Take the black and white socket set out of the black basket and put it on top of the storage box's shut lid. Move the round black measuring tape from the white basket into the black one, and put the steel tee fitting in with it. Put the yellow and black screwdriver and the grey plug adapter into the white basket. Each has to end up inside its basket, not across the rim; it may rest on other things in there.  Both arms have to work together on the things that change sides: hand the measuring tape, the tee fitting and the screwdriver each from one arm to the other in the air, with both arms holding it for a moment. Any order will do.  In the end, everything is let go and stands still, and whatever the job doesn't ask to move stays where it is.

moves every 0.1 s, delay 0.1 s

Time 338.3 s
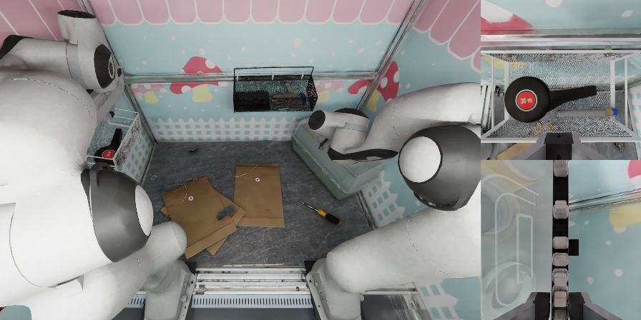C552 R619657404574558534552419525014e589560290 L393608379476597500503501600000e445561266

hold
hold
hold
R499499500501500500540 L490506499500500502500
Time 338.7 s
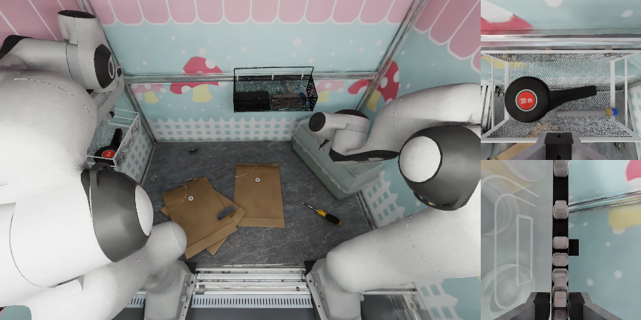C552 R620657405574557535552418525014e590560290 L393608379476597500503501600000e445561266

R499499500501500500540 L480513499500500503500
R499499500500500500540 L469523499500500505500
R499499500500500500538 L462532498500500507500
R500499499500500500520 L462535496500500507500
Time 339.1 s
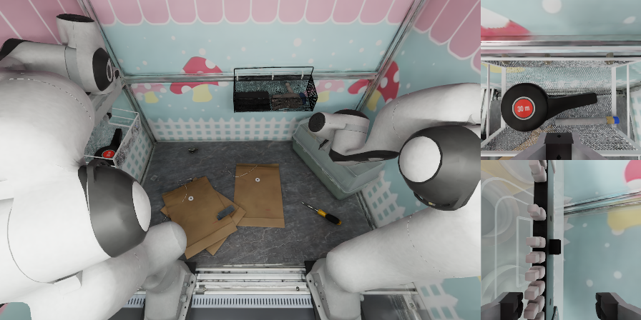C552 R619657405574557536551418525063e589560290 L388611380474596500502501600000e444561267

R501499499500500500511 L467540495500501506500
L473542494500501504500
L480536494500501503500
L483536493
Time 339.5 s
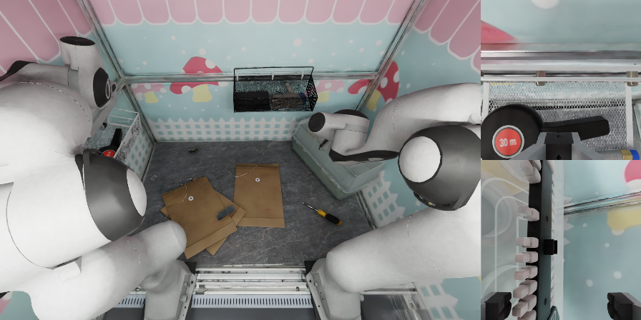C552 R619657405574557536551418525077e589560290 L379622380470595500502501600000e441560270

L485535494
L488526494
L492516494
R492499496 L495507495
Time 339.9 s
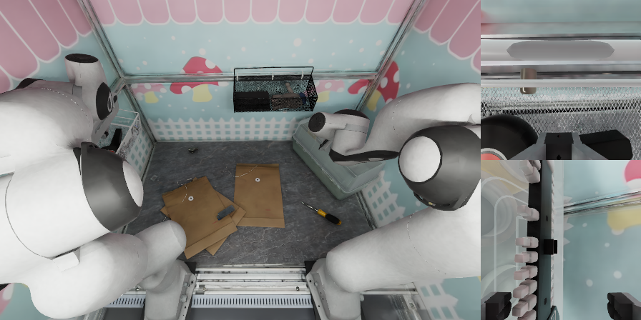C552 R619657405574557536551418524077e589560290 L375631380470595500502501600000e440560272

R484498492 L496502495
R476498487 L496501495
R471497483 L496501495
R465494477 L497501495
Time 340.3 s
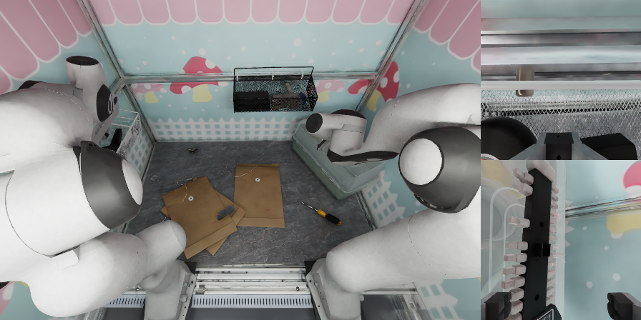C552 R616656405574556537550417525077e589560289 L375632379469595500503501600000e440560273

R460490473499502502500 L499501495
R460484471498503502500 L501500496
R464480473498503502500 L502499497
R470480475497502502500 L502497497
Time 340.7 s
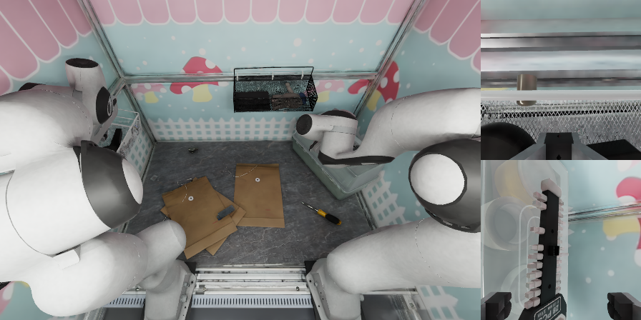C552 R606652401574555538549416523077e589560284 L374633379468595500502501600000e440560272

R476483478496501503500 L502497498
R482489481496501503500 L502497498
R485493482495501502500 L501499499
R487496484495501502500
